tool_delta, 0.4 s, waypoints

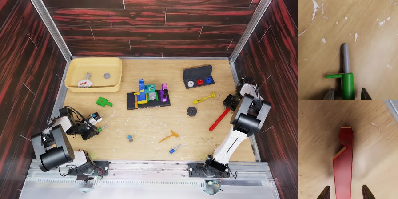R 462 958 466, 1 100 1, 71 0 -71, 40. L -307 962 340, 51 84 21, 56 -13 -82, 34. Camera 981, -1 87 49, 100 1 0

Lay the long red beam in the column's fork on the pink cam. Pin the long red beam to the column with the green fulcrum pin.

R499499507500499500499 L500500500500500500501
